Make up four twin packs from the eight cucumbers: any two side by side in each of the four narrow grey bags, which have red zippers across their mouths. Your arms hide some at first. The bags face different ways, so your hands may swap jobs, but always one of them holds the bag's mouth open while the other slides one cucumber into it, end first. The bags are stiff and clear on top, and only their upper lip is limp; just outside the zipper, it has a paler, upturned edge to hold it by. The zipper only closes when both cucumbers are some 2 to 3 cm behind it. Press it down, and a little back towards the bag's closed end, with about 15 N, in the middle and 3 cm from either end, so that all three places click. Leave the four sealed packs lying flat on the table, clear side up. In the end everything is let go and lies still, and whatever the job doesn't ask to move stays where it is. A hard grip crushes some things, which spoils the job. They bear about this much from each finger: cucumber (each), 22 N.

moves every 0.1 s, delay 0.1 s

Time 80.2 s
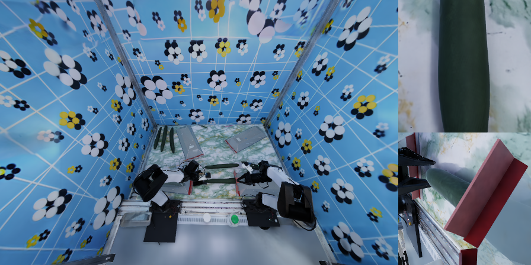C550 R557709318416554506554584499001 L503727322570572497496499400035

L501499500500500500495
L501498500500500500495
L501498500500500500495
L501498501500500499495
L501498501500500499495
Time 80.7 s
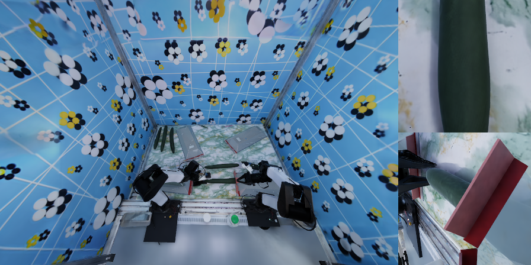C550 R557709318416554506554584499001 L503727322569572497497499400026

L501498501500500500495
L501498501500500500495
L501498501500500500495
L500499500500500499495
L500499500500500500495
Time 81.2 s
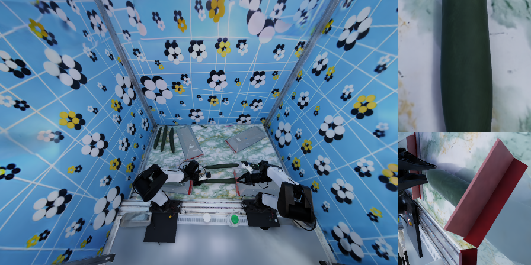C550 R557709318416554506554584499001 L504727322569572497497499400020

L500499500500500500495
L500499500500500499495
L500499500500500499507
R500499499501500502500 L515490503501499494500
R500497498502499504500 L530480506502498489500
